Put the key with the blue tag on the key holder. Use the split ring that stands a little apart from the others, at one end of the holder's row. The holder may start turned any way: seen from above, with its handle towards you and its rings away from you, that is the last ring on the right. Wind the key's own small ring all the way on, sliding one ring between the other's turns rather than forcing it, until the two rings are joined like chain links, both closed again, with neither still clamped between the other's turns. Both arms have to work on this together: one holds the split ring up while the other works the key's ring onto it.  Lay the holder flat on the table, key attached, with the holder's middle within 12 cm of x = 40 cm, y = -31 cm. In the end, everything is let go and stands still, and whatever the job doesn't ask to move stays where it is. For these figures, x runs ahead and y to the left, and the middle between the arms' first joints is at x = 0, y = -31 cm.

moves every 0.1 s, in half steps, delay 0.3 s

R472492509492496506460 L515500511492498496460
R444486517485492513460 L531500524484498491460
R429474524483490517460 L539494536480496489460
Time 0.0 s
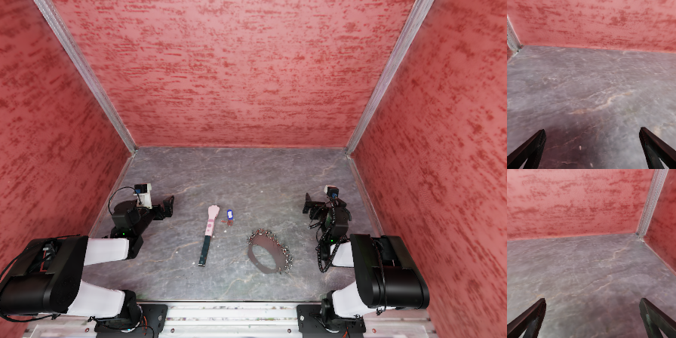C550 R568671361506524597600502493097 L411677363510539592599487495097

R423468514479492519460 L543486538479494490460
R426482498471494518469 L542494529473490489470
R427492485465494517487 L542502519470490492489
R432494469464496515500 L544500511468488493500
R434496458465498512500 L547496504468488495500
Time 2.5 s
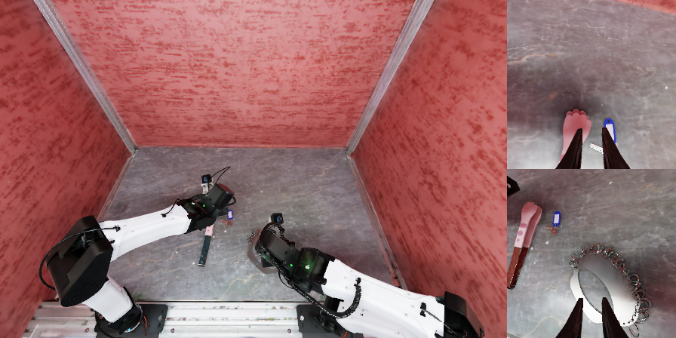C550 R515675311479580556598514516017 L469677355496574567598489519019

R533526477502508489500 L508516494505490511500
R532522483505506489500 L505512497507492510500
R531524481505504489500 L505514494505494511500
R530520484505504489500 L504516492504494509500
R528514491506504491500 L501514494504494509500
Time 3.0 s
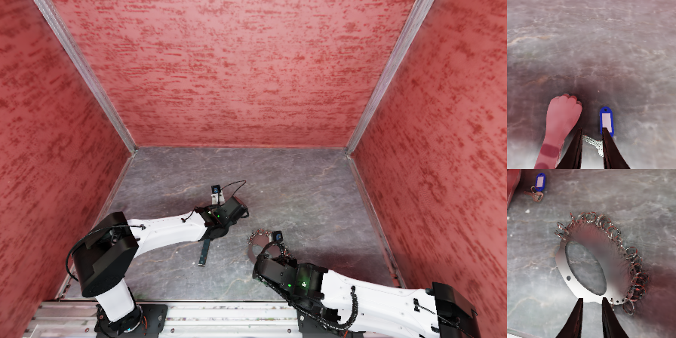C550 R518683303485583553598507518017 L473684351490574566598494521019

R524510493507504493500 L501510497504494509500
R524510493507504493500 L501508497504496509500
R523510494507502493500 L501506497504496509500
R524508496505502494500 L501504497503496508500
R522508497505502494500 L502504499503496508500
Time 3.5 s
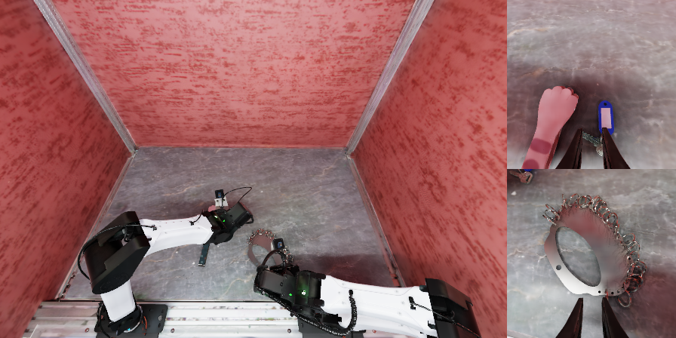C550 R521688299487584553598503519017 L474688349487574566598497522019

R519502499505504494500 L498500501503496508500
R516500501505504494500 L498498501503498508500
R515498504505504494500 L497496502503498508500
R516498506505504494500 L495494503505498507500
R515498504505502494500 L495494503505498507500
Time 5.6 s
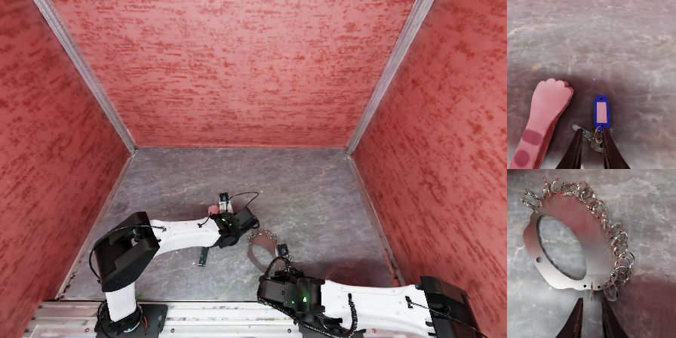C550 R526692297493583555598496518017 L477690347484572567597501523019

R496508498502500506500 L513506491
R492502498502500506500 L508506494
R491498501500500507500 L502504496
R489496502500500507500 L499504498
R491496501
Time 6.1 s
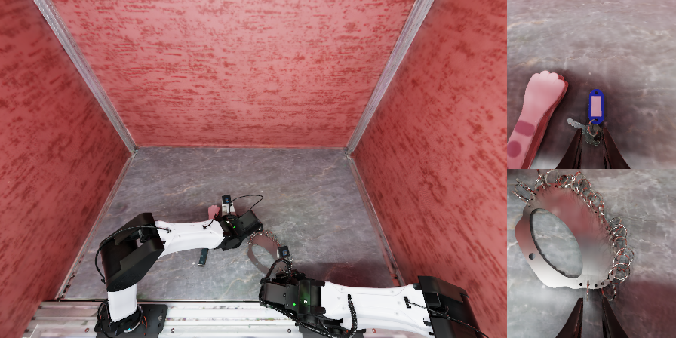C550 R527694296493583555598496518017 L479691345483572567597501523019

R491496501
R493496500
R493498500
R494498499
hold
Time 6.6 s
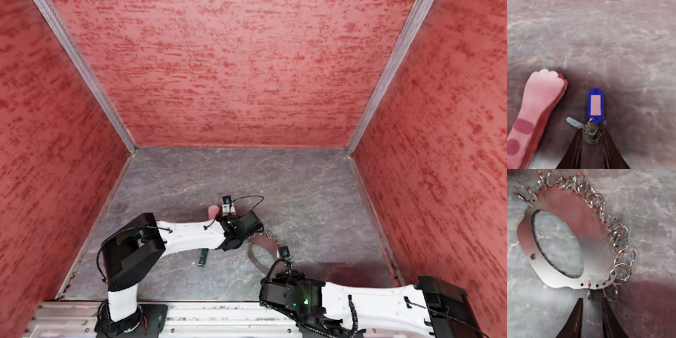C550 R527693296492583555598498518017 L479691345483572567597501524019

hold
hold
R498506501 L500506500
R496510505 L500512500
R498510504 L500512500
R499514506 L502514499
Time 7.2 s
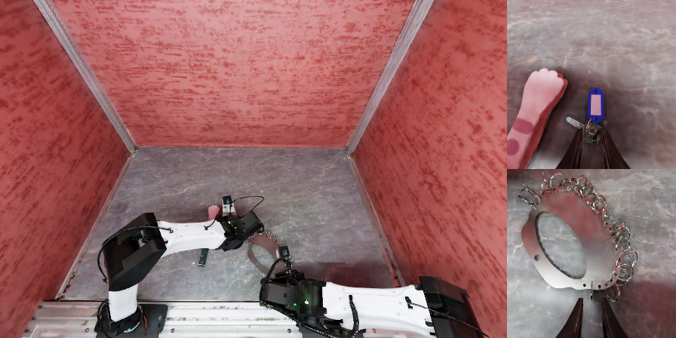C550 R526693296490583555598499518017 L479691345482572567597502524019

R499516506 L502516499
R501514504 L502514499
R499510503 L500512500
R497506499 L497508499
R499506498 L496508498
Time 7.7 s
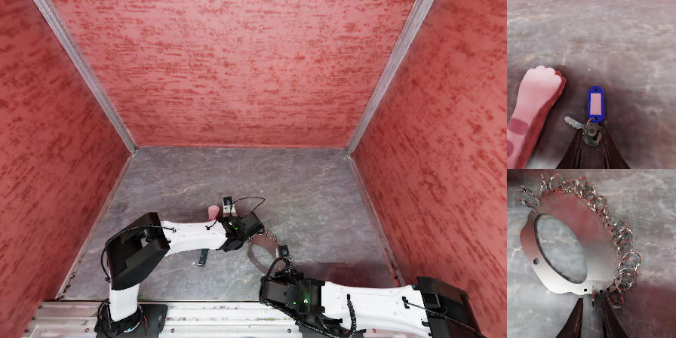C550 R526695298490582556598500518017 L480693345482572567597502524019

R502506499 L496508498
R503506498 L496508498
R503506498 L496508498
R503504498 L495506496
L496504498
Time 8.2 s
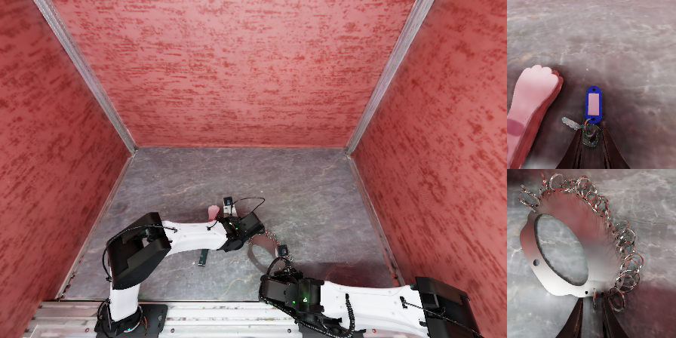C550 R525695298490582556598500518017 L480693345483572567597501524019

hold
hold
hold
hold
R500500500502502499495 L500500500500500500495
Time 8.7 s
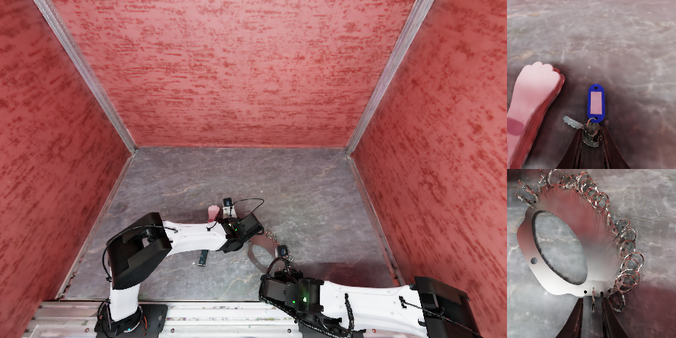C550 R526695298490583555598499519017 L479694345482572567597502524019

R500500500502500499495 L500498500500500500495
R500500500502500499492 L500500500500500500491
R498498501501502502493 L500500500500500500493
R498498501501502502495 L500500500500500500495
L500500500500500500495
L500500500500500500495
L501502497
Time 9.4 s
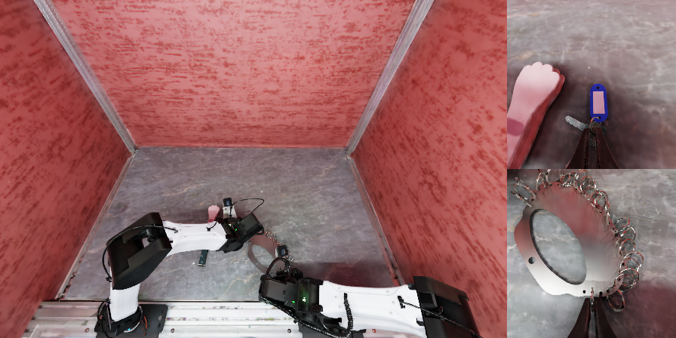C550 R526696298491583555598498519003 L479694345482572567597501524005

L501504497
L501504497
L501504497
L501504497497500499505
hold
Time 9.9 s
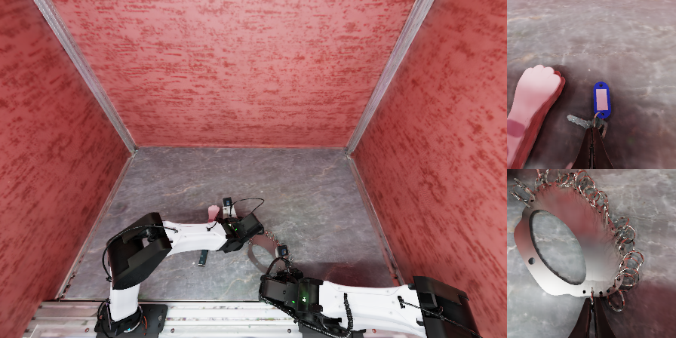C550 R526696298491583555598499518002 L479694346482571568597501524000

hold
hold
hold
hold
hold
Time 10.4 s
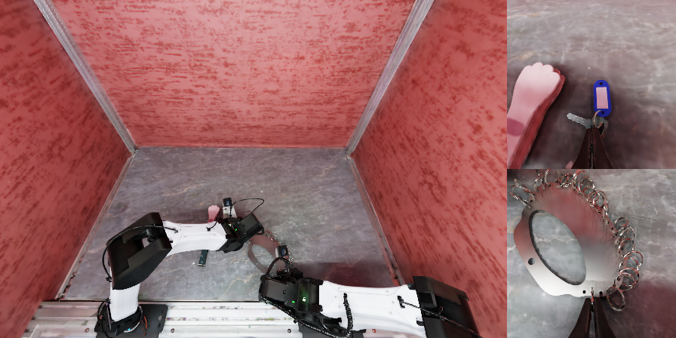C550 R526696298491583555598499518003 L479694345482572567597501524000

hold
hold
hold
hold
hold
hold
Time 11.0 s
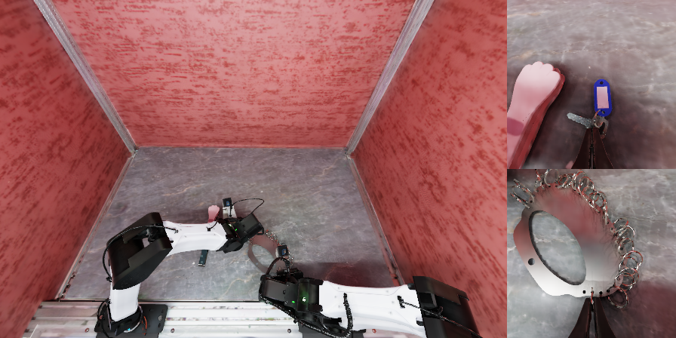C550 R526696298491583555598499518002 L479694345482572567597501524000

L503498501499512498518
L506500501497526499518
L507498503497536499512
L514484510499542496500
L513484515499534496500
L512484518501524494500
L514486520501516494500
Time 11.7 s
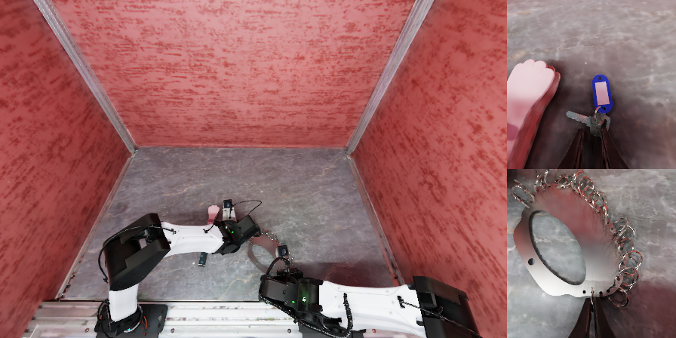C550 R526696298491583555598499518002 L479696344489573567599503513018

L511490516501510494500
L508490512502506496500
L507490510502504496500
L507490507
L506490508
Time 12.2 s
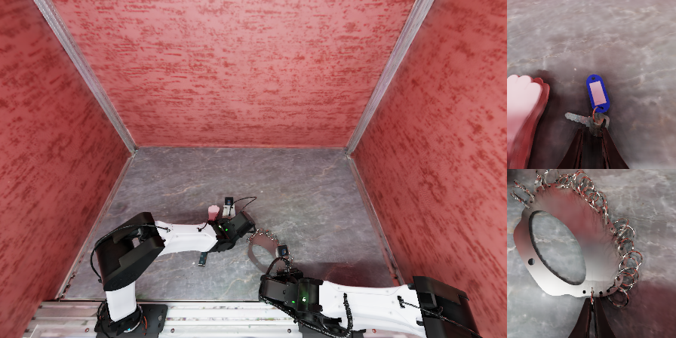C550 R526696298491583555598499518002 L480696346495574567600503504018

L506490508
L506488508
L505490507
L505490507
L503490505
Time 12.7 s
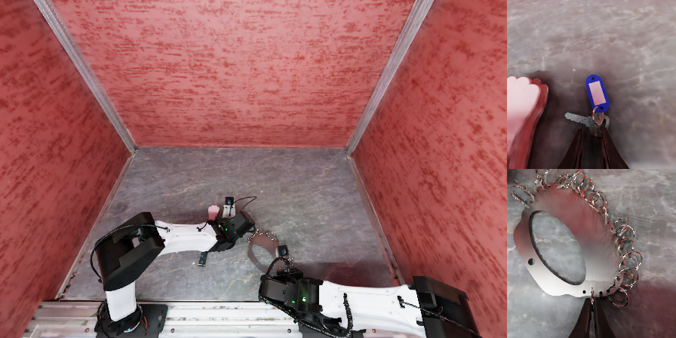C550 R526696298491583555598499518002 L480696347496574567600503503018

L502492503
L501492502
L500492500
L500494500
L500494500
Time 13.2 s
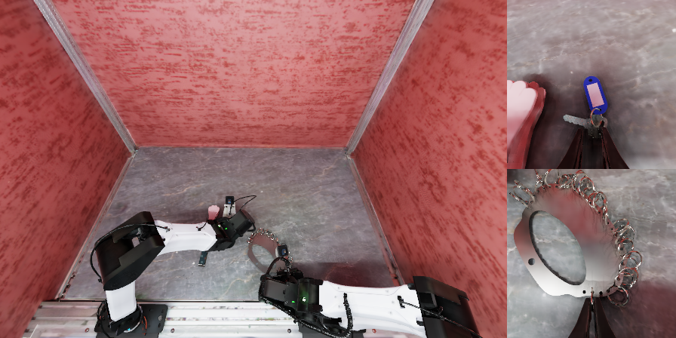C550 R526696298491583555598499518002 L481696347497574567600502502018

L500494500
hold
hold
hold
hold
hold
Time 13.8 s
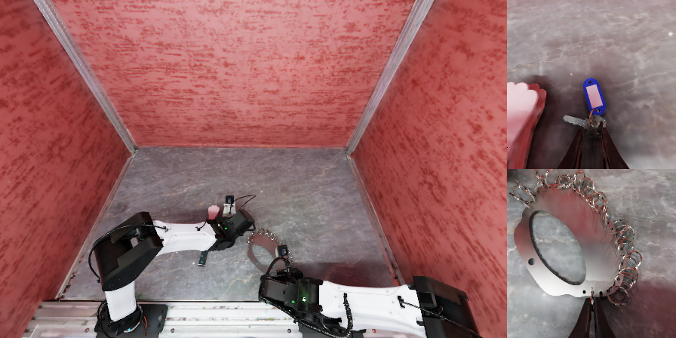C550 R526696298491583555598499518002 L481695348498573568600501502018

L499496498
L501490497
L502486506500502500500
L502486511
L505488514498504501500
L507492517
L511494519
L512502514
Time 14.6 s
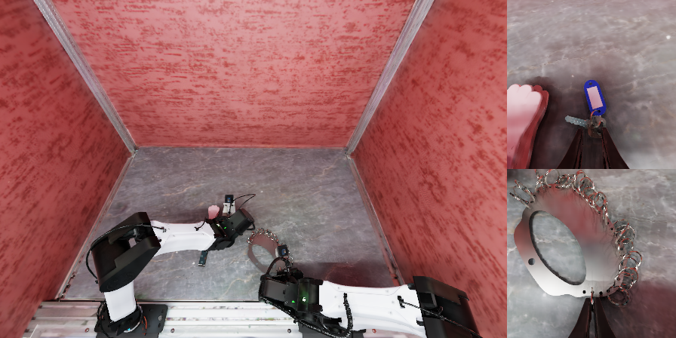C550 R526696298491583555598499518002 L481694348498573568600501502018

L508512509
L508516504
L508516504
L508516504
L506516505
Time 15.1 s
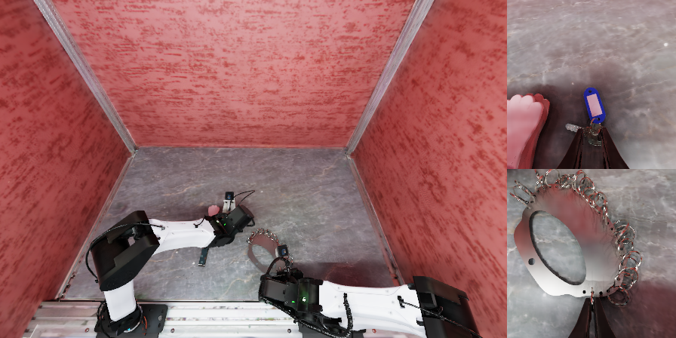C550 R526696298491583555598499518002 L481692350499573568600500501018

L506516505
L508516504
L507514503
L506510501
L504502502
L504498502
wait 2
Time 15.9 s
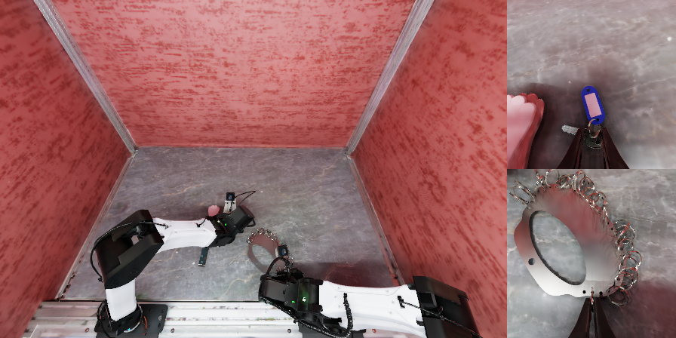C550 R526696298491583555598499518002 L482694350499574567600501500018

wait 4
L498502501
L497504502
L497502502500500500495
L498502501500500500495
L500500500502500499494
hold
hold
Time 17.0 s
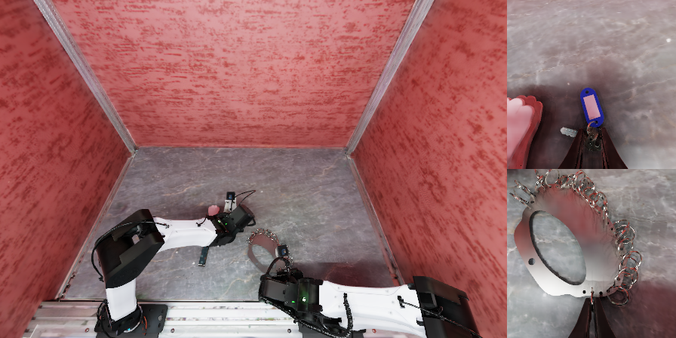C550 R526696298491583555598499518002 L482694351499574567600501501013

hold
L498502497
L496504498
L496504498
L496504498
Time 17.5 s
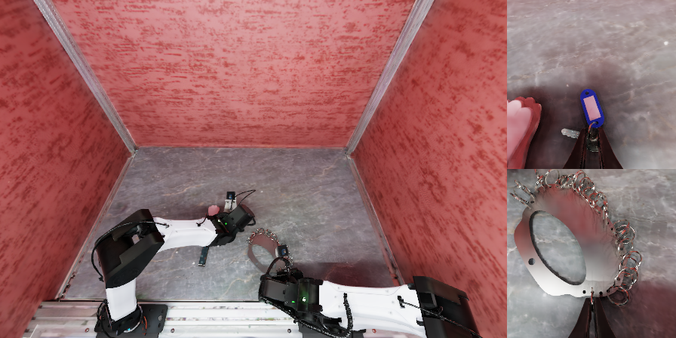C550 R526696298491583555598499518002 L482694351500573568600500501011

L496504498
hold
hold
hold
hold
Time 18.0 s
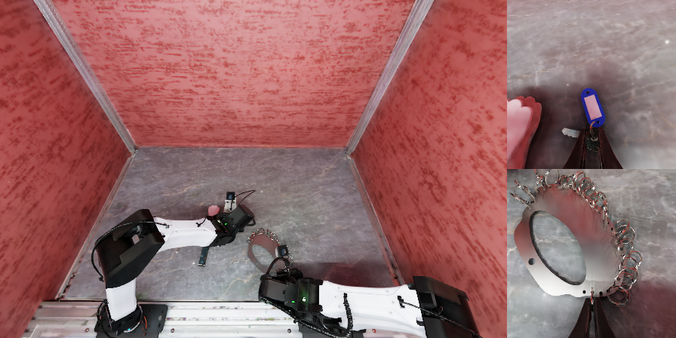C550 R526696298491583555598499518002 L482694351500573568600500500011

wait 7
L500496500
L502494499
L503494501
L504494499
L504494499
L504494499
L504494502
L504494502
L504494502
L504494502
L504494502
L501496502
hold
hold
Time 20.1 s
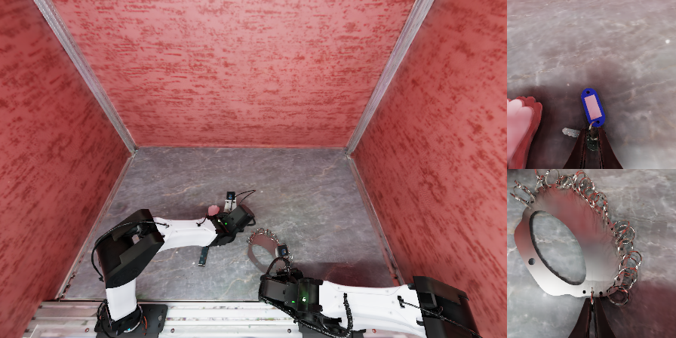C550 R526696298491583555598499518002 L482694351499574568600501500011

hold
hold
L502498499
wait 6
L502500496
L503500493
L503500493
L501500494
hold
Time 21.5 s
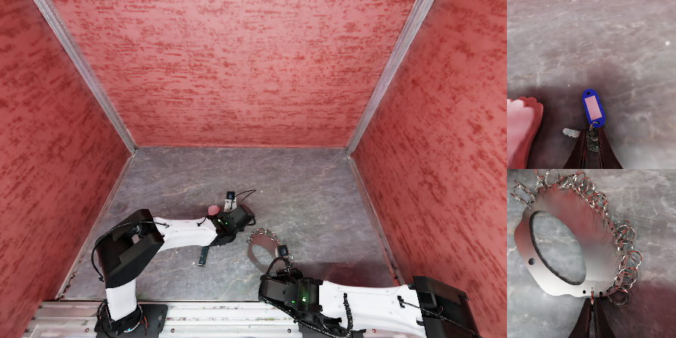C550 R526696298491583555598499518002 L482694351499573568600501501011

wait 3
L498502497
L498502497
L498502497
L496502498498500501495
L496502498498500501495
L496502498498500501495
L496502498498500501495
L498502497
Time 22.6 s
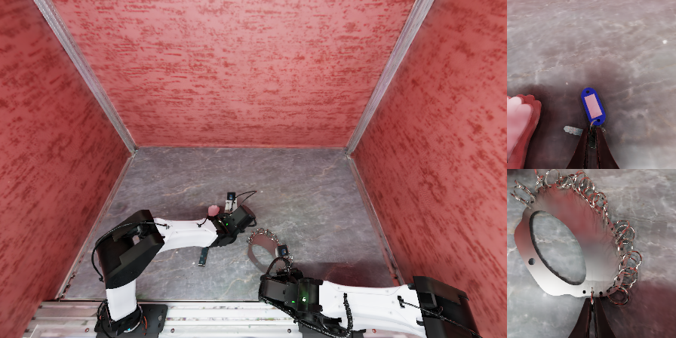C550 R526696298491583555598499518002 L483694350499573568600501501005

L498502497
L496502498498500501505
hold
hold
hold
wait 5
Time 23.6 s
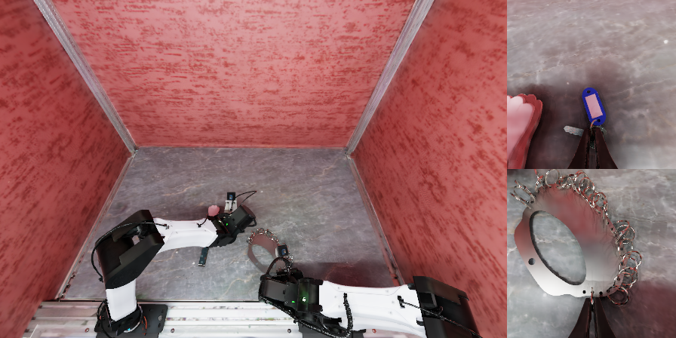C550 R526696298491583555598499518002 L482694350499573568600501501005

L500502500500500500514
L502502499500500500513
L503500501500500500508
L508494504
L509494506
L509494506
L512496506
L513498505
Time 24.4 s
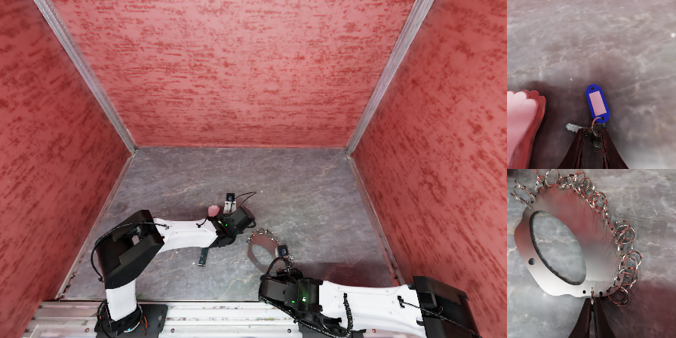C550 R526696298491583555598499518002 L481695349497574567600503501017

L513500505
L513502505
L513502505
L513504505
L513504505
L512504504
L512504504
L512504504
L511504505
L507500503
L502498503
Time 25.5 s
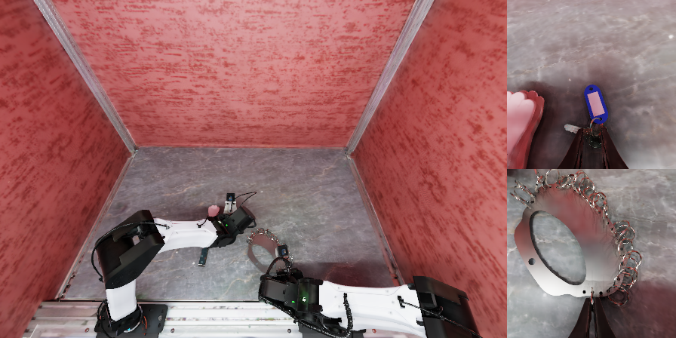C550 R526696298491583555598499518002 L482695350498574567600502501017

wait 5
L497502499
L496502498
L496502498
L496504498
L496504498500500500495
L496504498500500500495
L495504496501500502492
L492506496499500503493
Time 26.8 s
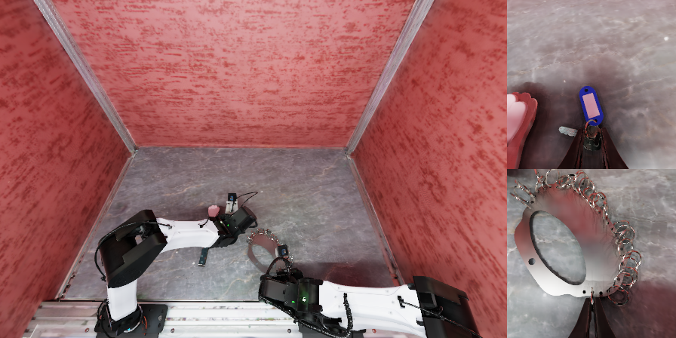C550 R526696298491583555598499518002 L483695350499573568600500501015

L492506496499500503495
L492510491497502502495
L492510491495502503495
L493510490493502505500
L493510490493502505505
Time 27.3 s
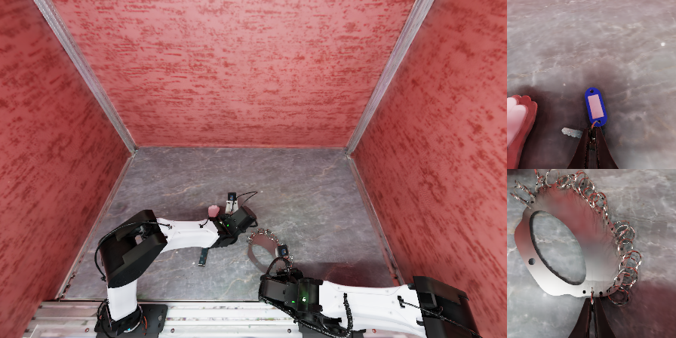C550 R526696298491583555598499518002 L483694351499572570600499502005

L493510490493502505500
L493510490493502505500
L493508490493502505500
L496508491495502503500
L497508492
L499508496
L498506497
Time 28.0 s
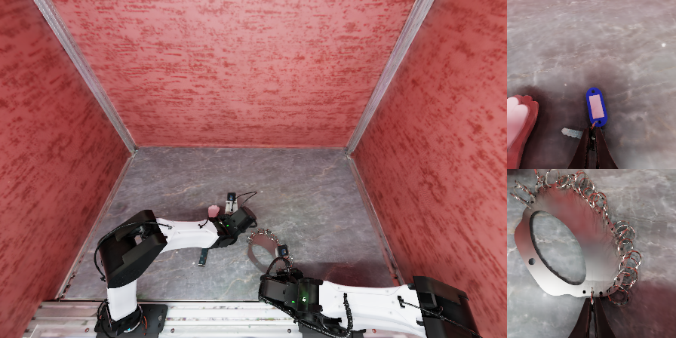C550 R526696298491583555598499518002 L483694351499572570600500502005

L498506497
L501504497
L503502498
L505498497
L506496498
L507496500
L508496502
L508496502
L508496502
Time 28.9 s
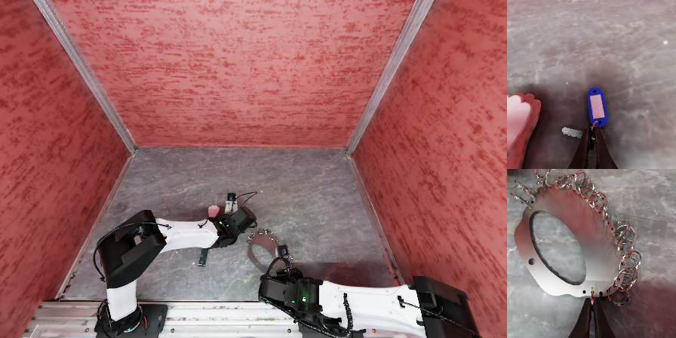C550 R526696298491583555598499518002 L483694350498572569600501502005

L509496503
L509496503
L509496503
L509496503
L509494503
L509492503
L509488503
L509486503
L509486503
L512486504
L513486505
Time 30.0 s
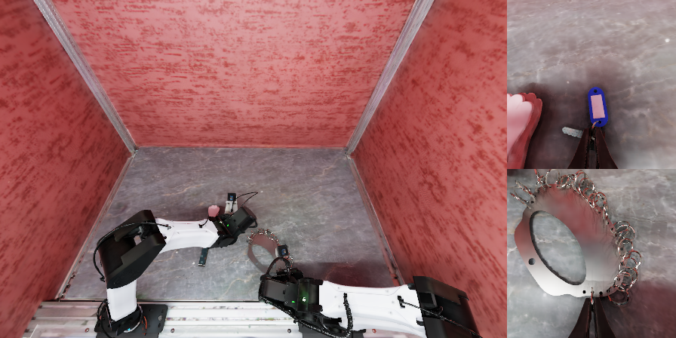C550 R526696298491583555598499518002 L482694350497573568600502502005

L515486507
L515486507503500493500
L515488507503500493500
L513488508503500493500
L513488508504500495500
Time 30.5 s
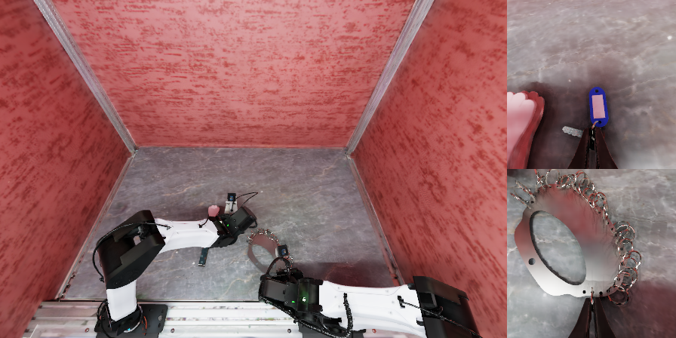C550 R526696298491583555598499518002 L482694349496574567600504501005

L510488508504500495500
L508490509504500495500
L506490508505498497500
L506490508505498497500
L506490508505498497500
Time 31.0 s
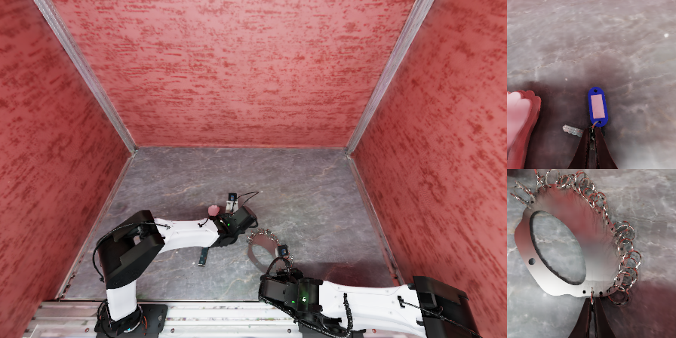C550 R526696298491583555598499518002 L483694349498575566600503500005

L506490508505498497500
L504490509505498497500
L503492508
L502494506
L501494504
L498496504
L498498504
L497498502
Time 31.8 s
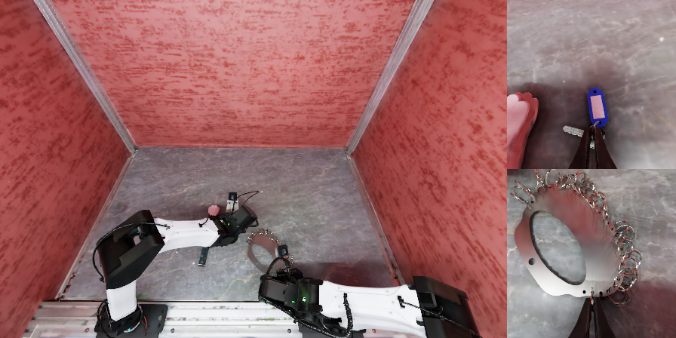C550 R526696298491583555598499518002 L484693350499574567600501500004

L497498502
hold
hold
hold
hold
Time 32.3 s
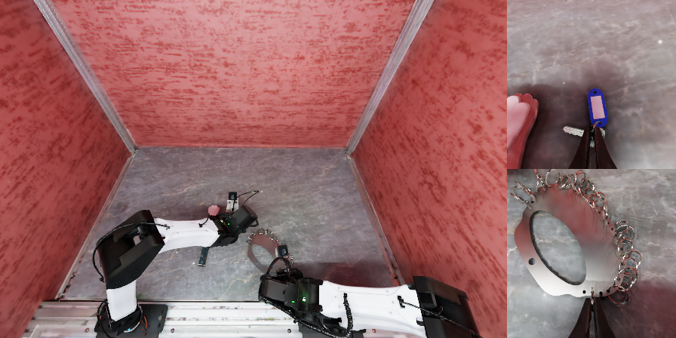C550 R526696298491583555598499518002 L484693350499574568600501501004

hold
L500500500500500514500
L502502499499500527500
L503506498500500539500
L495520489497502548500
L483528485493500553500
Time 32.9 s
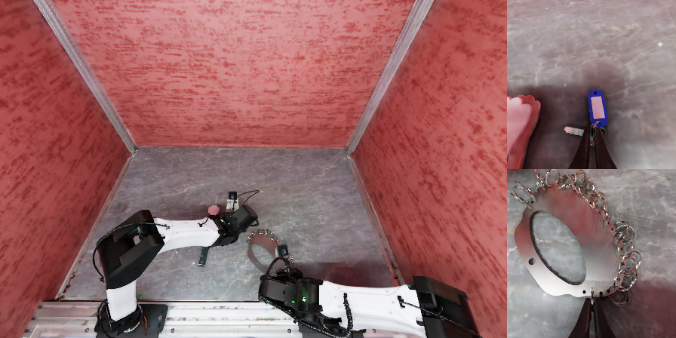C550 R526696298491583555598499518002 L485691351497572569600503502004

L475528485493500556500
L475522488493500543500
L474518487494502533500
L473520485494512512514
L481520486493520493507
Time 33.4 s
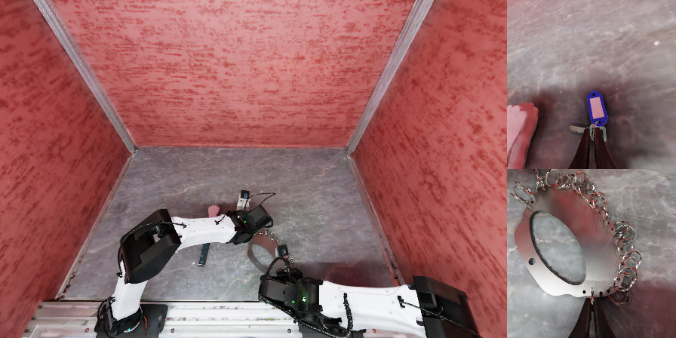C550 R526696298491583555598499518002 L489691352482569570597523502004

L484522484490528478500
L502506492491534462500
L517494500494536453500
L526496499493538451500
L531498496495532465500
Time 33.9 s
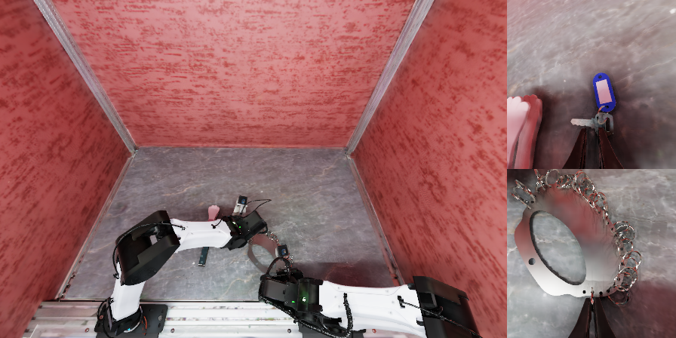C550 R526696298491583555598499518002 L483696348489572568597522493011

L531494496497524475500
L528492495499518484500
L518494495498512489500
L507498493498510494500
L504498492498508497500
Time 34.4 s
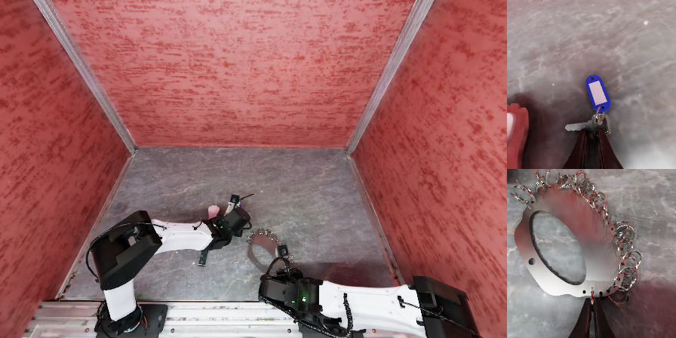C550 R526696298491583555598499518002 L485696349511573567598503480011

L501498494498506497500
hold
hold
hold
hold
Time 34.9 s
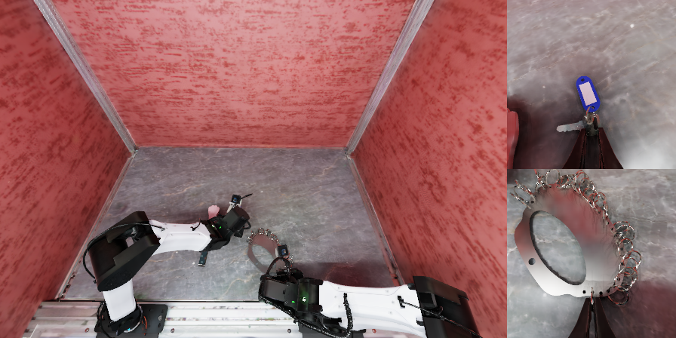C550 R526696298491583555598499518002 L487695348516574566597500476011

hold
hold
L496498501498508501510
L491496501497516502510
L493494505495522503506
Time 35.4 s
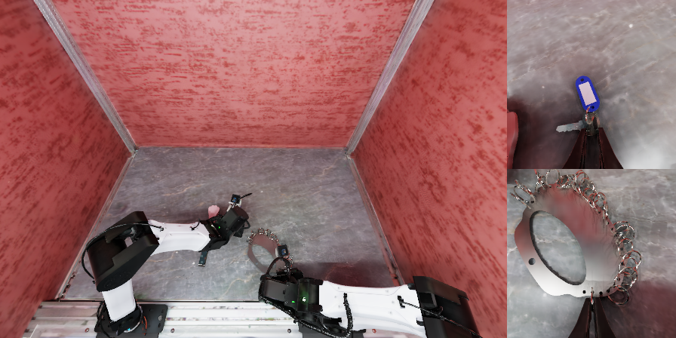C550 R526696298491583555598499518002 L486695348517574565597500476011

L500492507494528502500
L510496508496522501500
L514500510498516501500
L518500509498510501500
L518504512500506500500
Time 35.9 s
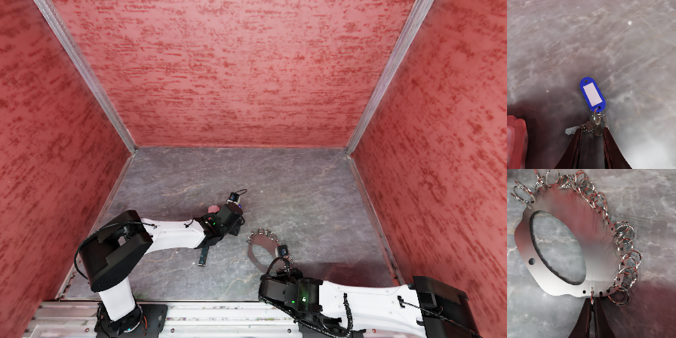C550 R526696298491583555598499518002 L484694350522576561594500466021

L516508516
L512512514
L511514509
L511512509
L513508508
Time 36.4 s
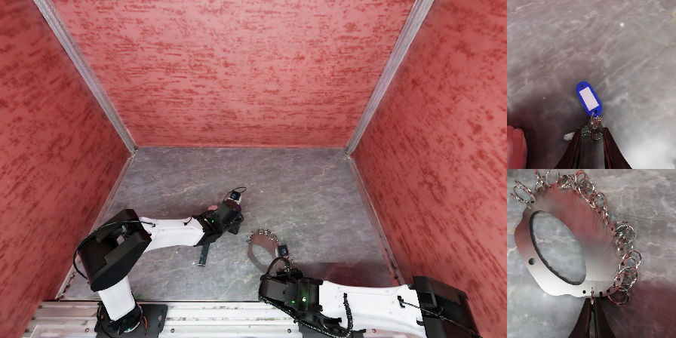C550 R526696298491583555598499518002 L485694350524576560593500463021

L511508509
L511510509
L509510506
L504506502
hold
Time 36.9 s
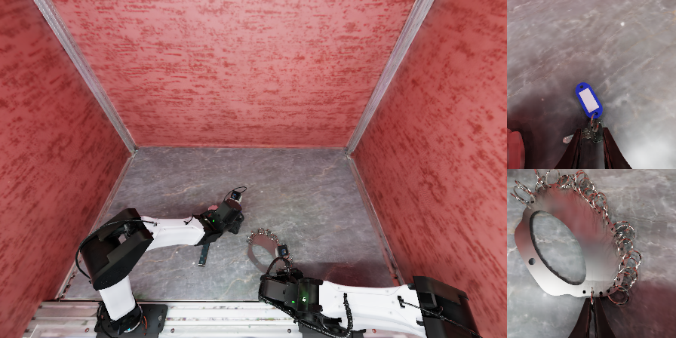C550 R526696298491583555598499518002 L486695351524576560593500462021

hold
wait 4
L500500500500500500495
L500500500500500500495
L500500500500500500490
L500500500500500500492
